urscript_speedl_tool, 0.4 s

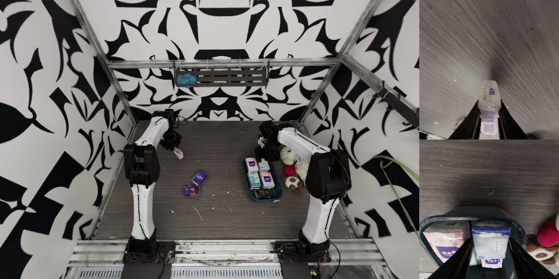R 277 726 439, -2 100 1, 100 2 6, 54. L -197 723 514, 2 100 3, 65 -4 76, 20. Camera 801, 0 78 63, 100 0 0

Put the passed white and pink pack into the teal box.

speedl(in_tool([-0.017, -0.056, -0.068, 0.63, 0.02, 0.03]), a=5) # right
rq_move(97) # right
speedl(in_tool([-0.072, 0.025, -0.086, -0.58, -0.28, 0.29]), a=5) # left
rq_move(230) # left
